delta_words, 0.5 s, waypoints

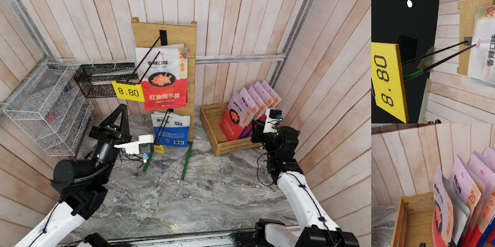R 288 566 501, -16 15 98, 98 16 14, 19. L -170 329 341, 33 -57 75, 10 81 57, 2. Camera 858, -1 75 66, 100 1 0

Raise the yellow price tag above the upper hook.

R left 4 down 32 away 9 tipaway 17 ccw 3 tipleft 3 L right 0 tipaway 0 close 1
